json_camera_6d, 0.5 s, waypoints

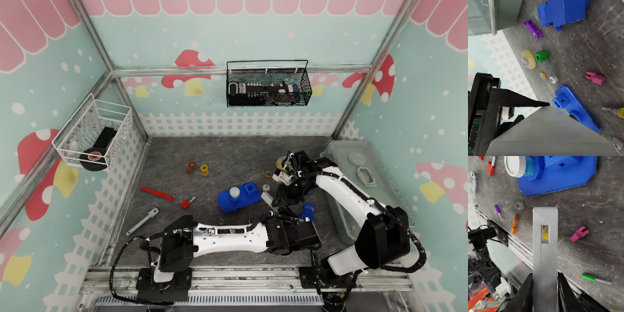R 167 187 779, -56 63 54, 79 21 58, 24. L 179 214 738, 23 -19 96, -42 87 27, 48. Camera 883, 0 -63 -78
{"right": {"position": [0.167, 0.187, 0.779], "rotation": [-0.249, -0.752, 0.611, 0.791, 0.206, 0.576], "gripper": 0.024}, "left": {"position": [0.179, 0.214, 0.738], "rotation": [0.878, 0.463, -0.122, -0.420, 0.866, 0.270], "gripper": 0.048}}

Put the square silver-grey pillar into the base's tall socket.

{"right": {"position": [0.167, 0.186, 0.779], "rotation": [-0.247, -0.749, 0.614, 0.793, 0.208, 0.573], "gripper": 0.011}, "left": {"position": [0.183, 0.217, 0.737], "rotation": [0.874, 0.460, -0.157, -0.412, 0.872, 0.264], "gripper": 0.047}}
